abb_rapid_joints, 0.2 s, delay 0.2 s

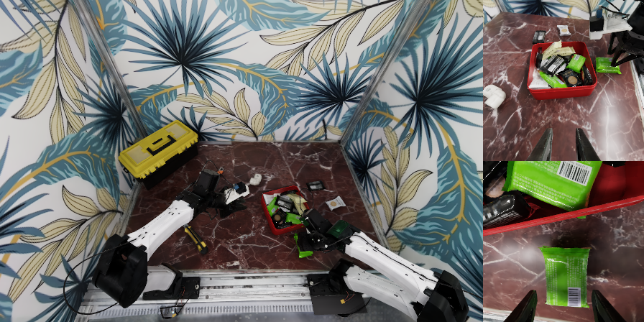R joints 37 52 30 -54 4 34, 138 -211 56, 21 9 -97, 7 -99 -8, 53. L joints -29 77 51 -21 41 35, 251 42 173, 12 -83 -55, -99 -16 2, 22. Camera -109 70 895, 62 -3 -78, -2 -100 2
T_ROB_R: MoveAbsJ [37.4,52.0,30.5,-54.2,3.7,33.8], vmax, fine, tool0;
T_ROB_R: g_MoveTo 53.3;
T_ROB_L: MoveAbsJ [-28.7,77.0,51.2,-20.6,41.2,35.2], vmax, fine, tool0;
T_ROB_L: g_MoveTo 21.9;

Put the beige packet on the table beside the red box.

T_ROB_R: MoveAbsJ [28.9,43.8,37.6,-62.6,-2.2,43.4], vmax, fine, tool0;
T_ROB_R: g_MoveTo 49.0;
T_ROB_L: g_MoveTo 22.3;
